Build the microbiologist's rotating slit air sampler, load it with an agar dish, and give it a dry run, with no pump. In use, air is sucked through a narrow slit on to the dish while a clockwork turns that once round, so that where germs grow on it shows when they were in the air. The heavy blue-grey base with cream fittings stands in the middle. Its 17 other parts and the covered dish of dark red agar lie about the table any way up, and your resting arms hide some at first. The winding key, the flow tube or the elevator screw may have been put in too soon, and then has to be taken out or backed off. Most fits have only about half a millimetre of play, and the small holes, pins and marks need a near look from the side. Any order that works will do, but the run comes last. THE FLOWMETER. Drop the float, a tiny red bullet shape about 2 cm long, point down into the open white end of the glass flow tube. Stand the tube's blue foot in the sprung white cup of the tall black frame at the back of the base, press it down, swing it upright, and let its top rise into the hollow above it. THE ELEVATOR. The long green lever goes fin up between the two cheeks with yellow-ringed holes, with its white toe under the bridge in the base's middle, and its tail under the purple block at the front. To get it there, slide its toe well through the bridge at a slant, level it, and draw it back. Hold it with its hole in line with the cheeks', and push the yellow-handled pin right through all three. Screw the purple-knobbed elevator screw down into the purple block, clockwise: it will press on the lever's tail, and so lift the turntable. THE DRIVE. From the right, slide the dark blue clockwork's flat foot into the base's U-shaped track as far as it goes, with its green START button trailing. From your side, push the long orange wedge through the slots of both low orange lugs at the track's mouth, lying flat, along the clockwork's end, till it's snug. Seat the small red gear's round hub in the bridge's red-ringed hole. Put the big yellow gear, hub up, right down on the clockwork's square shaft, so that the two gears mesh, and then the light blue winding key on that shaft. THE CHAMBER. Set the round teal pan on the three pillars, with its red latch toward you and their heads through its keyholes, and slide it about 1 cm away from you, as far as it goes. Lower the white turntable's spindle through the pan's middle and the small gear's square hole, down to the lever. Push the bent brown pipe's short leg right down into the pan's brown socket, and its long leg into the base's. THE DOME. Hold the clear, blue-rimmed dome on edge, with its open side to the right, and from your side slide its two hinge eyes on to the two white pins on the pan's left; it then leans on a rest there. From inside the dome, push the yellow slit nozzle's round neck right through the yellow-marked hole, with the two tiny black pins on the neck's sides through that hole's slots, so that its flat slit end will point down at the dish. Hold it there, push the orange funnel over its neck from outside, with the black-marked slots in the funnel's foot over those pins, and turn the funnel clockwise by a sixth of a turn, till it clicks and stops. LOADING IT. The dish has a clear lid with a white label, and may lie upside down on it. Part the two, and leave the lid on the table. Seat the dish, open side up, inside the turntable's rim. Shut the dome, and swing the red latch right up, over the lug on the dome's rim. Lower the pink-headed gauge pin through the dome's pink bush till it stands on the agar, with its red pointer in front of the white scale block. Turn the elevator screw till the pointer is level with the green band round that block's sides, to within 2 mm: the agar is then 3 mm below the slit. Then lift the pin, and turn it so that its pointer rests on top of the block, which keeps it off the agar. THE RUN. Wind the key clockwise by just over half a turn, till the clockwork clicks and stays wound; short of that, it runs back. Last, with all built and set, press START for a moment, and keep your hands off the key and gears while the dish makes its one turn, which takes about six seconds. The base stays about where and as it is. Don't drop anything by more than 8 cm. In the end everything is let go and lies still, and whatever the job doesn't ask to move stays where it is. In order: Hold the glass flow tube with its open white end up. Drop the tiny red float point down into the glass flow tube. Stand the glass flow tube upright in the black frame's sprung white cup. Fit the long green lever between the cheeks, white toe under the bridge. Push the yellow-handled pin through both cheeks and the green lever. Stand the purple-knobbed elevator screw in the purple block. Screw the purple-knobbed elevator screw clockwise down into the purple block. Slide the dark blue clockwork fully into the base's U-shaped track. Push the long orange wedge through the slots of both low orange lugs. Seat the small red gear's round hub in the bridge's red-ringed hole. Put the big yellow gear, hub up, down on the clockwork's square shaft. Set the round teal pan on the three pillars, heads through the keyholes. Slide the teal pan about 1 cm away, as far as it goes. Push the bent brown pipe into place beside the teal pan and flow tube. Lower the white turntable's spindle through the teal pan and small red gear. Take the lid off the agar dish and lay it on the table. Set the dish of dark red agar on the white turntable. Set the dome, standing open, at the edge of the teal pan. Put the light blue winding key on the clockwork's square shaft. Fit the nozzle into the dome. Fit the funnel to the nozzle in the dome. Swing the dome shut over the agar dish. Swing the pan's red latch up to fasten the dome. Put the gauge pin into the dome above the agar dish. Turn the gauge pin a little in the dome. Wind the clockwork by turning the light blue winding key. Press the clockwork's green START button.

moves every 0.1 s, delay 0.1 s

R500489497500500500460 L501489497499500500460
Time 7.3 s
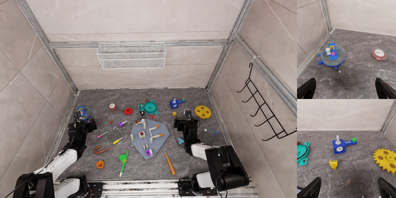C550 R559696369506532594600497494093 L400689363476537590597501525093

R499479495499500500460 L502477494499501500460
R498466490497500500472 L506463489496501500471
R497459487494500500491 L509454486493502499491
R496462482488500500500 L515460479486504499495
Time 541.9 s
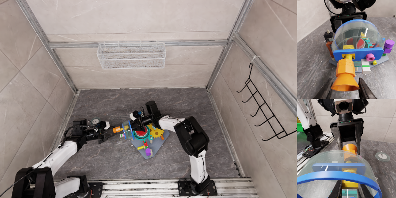C550 R468686346406516470470502595025 L452687341587535535533512406039

R494499497 L500500500
R494499496 L499500499
R494499496
R494499496 L498500497500502501490
R494499496 L497501494500503501490
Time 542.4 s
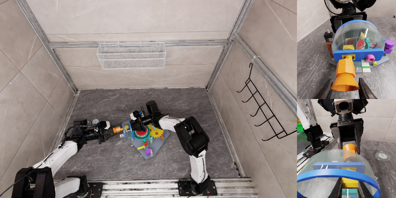C550 R468686346406516470470502595025 L452687341587535535533512406039

R494499497 L495501492500504502490
R495499497 L496501492500504501490
R497499498 L496501492499504501490
L497500493499503500490
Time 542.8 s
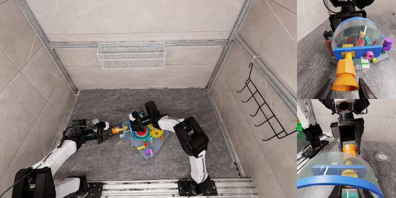C550 R466686345406517470470500595025 L450687340586537534532513406039

L498498495500503499490
L499497497500502498490
L500496497500502498490
L500495498500502497490
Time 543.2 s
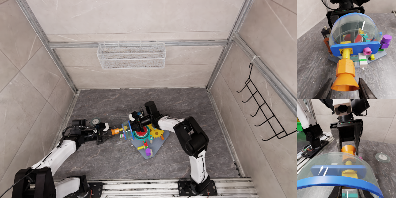C550 R466686345406517470470500595025 L449688339586538533531513406039

L500495498500502497490
L500495499
L501497499
hold
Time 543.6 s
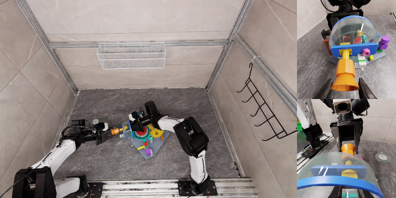C550 R466686345406517470470500595025 L449687339587537532530512405039

hold
hold
hold
hold
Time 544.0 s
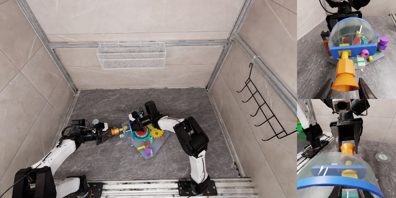C550 R466686345406517470470501595025 L450687339588536531529512405039

L501501500501499499490
L502501500
L503501500
L504502499
L505502499
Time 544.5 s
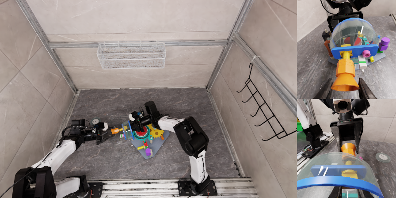C550 R466686345406517470470501595025 L450687339588535533530513405039

L506502499
L506502499
L506503499
L506504499
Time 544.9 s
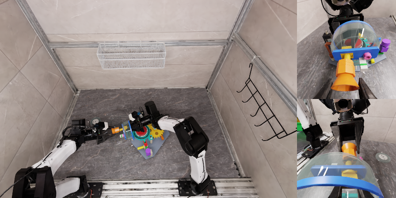C550 R466686345406517470470501595025 L450686340588534533530513406039

L505504499
L505504499
L505504499
L505504499
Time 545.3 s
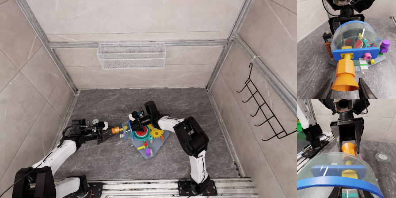C550 R466686345406517471470501595025 L450686340588534533531511406039

L505504499
L505504499
L505504499
L505504499
L503504498501501503490
L501505496501502503490
L501505496501502503490
L501505497
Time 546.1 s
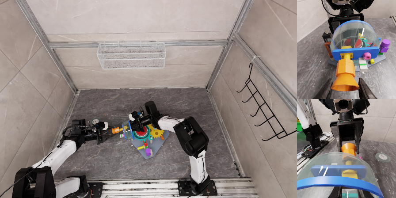C550 R466686345406517470470501595025 L450686340588534533530512405039

L502504498
L502503499
L503502500
L503502500
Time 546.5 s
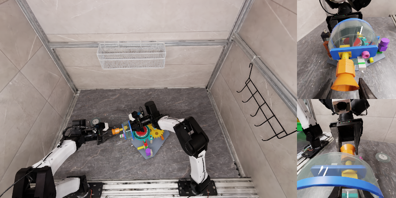C550 R466686345406517470470501595025 L450687339588535532529512405039

L504502501
L503501501
L503501501
L503501501
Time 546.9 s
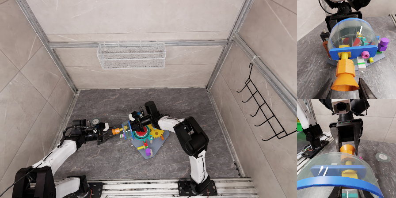C550 R466686345406517470470501595025 L451687339588535532529512405039

L503501501
L503501501
L503501501
L502501500
hold
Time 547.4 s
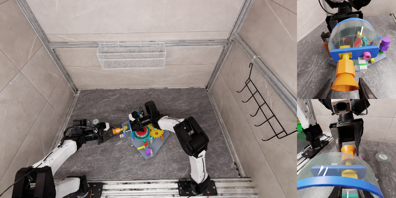C550 R466686345406517470470501595025 L451687340588536532529514405039

hold
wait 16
L502500499
L503500500
L505500500
